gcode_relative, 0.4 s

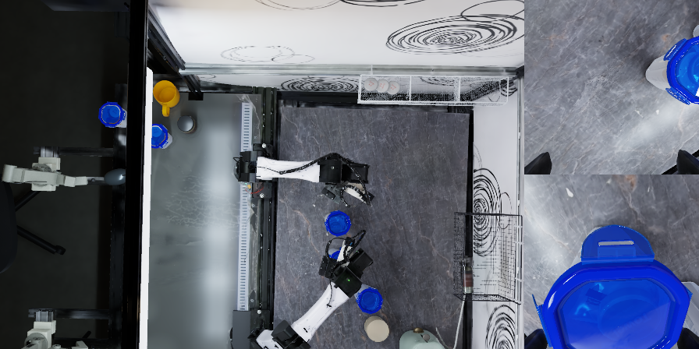R 270 -26 153, 3 0 -100, 97 -25 3, 94. L 276 260 235, 29 -21 -93, -57 -82 1, 94. Camera 23 256 2016, -1 2 -100, 100 2 -1

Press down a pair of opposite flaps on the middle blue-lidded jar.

T1 G91 G1 X4.2 Y2.3 Z7.8 A0.4 B-0.1 C0.3 S94.6
T2 G91 G1 X0.0 Y0.0 Z0.0 A0.0 B0.0 C0.0 S94.2
